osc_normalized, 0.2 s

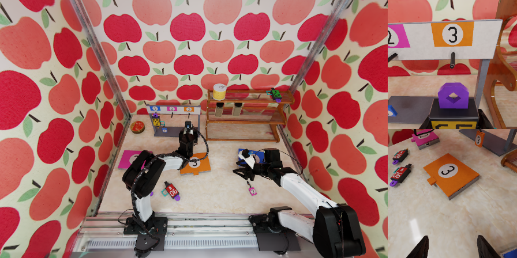R 242 -151 126, 34 78 -52, 86 -48 -16, 56. L 462 102 184, 99 -3 -13, -3 -100 -1, 44. Camera -131 77 889, 64 0 -77, -1 -100 0

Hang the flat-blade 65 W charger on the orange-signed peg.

[-0.090, -0.099, -0.046, -0.142, 0.106, -0.149, -0.18, 0.036, 0.009, -0.001, -0.006, 0.002, 0.002, 1.00]
